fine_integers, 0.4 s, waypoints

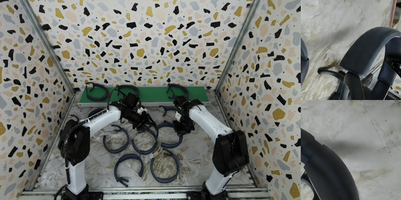R 290 -194 126, 1 6 -100, 13 -99 -5, 20. L 321 -30 151, -10 -77 -63, 12 -64 76, 47. Camera -144 -25 876, 68 0 -74, -1 -100 0
29028,-19378,12575,-30799,-1931,-170,2035,32133,-3028,15052,22602,858,-1823,4673

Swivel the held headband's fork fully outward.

29196,-19900,12581,-31084,-1660,-171,0,32296,-1508,15406,22486,1507,-2341,4780
